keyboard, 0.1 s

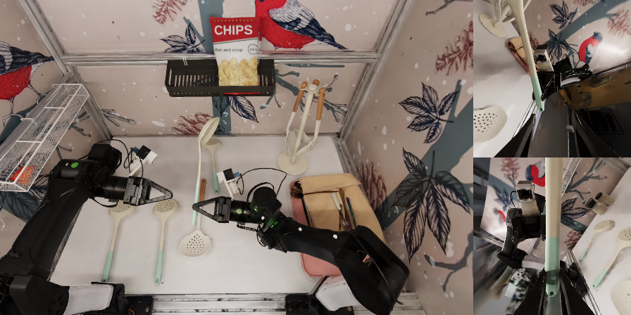R -108 601 319, -99 -8 8, -4 90 44, 19. L -181 541 322, 97 23 -3, 19 -85 -50, 49. Camera 874, 0 77 64, 100 0 0

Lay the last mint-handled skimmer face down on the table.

R> a2 r2 j1 x19
